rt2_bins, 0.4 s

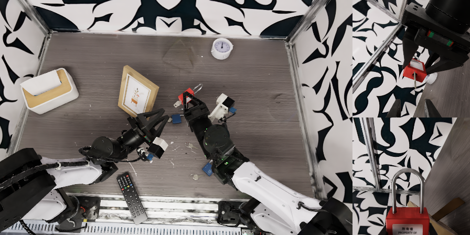R 332 -83 208, 91 41 -11, -3 -19 -98, 38. L 277 -7 201, 63 -76 15, -33 -44 -84, 28. Camera 66 -47 777, 34 0 -94, 3 -100 1

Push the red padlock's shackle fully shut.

0 128 128 128 128 128 128 255 128 128 128 128 128 128 176
